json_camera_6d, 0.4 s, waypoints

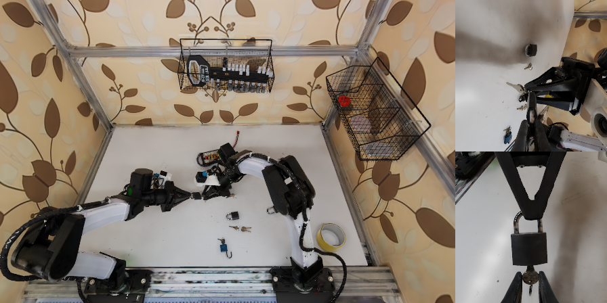R -86 171 917, -72 62 31, -32 -69 64, 15. L -152 165 879, 83 6 56, 41 -74 -53, 3. Camera 892, -1 -63 -78
{"right": {"position": [-0.086, 0.171, 0.917], "rotation": [-0.617, -0.363, -0.698, -0.321, -0.694, 0.645], "gripper": 0.015}, "left": {"position": [-0.152, 0.165, 0.879], "rotation": [-0.379, -0.671, 0.637, 0.414, -0.739, -0.532], "gripper": 0.003}}

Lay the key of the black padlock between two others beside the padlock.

{"right": {"position": [-0.079, 0.172, 0.917], "rotation": [-0.595, -0.341, -0.728, -0.298, -0.747, 0.594], "gripper": 0.000}, "left": {"position": [-0.151, 0.166, 0.879], "rotation": [-0.368, -0.678, 0.637, 0.417, -0.732, -0.539], "gripper": 0.000}}
